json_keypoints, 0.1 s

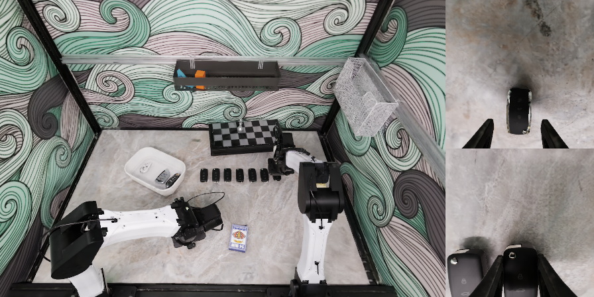R 488 -297 20, 40 0 -92, 1 -100 0, 33. L 189 55 55, 28 12 -95, 35 -94 -1, 50. Camera -127 -63 887, 65 0 -76, 1 -100 0
{"right": {"points": [439.8, -296.9, 129.7, 487.8, -270.1, 19.8, 488.5, -322.9, 19.9]}, "left": {"points": [154.9, 40.8, 169.7, 200.7, 22.1, 55.0, 176.6, 87.4, 55.8]}}

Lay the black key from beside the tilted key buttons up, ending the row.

{"right": {"points": [439.7, -296.8, 129.4, 487.6, -286.2, 19.4, 487.7, -306.2, 19.3]}, "left": {"points": [154.9, 40.8, 169.7, 200.8, 22.0, 55.0, 176.6, 87.6, 55.8]}}
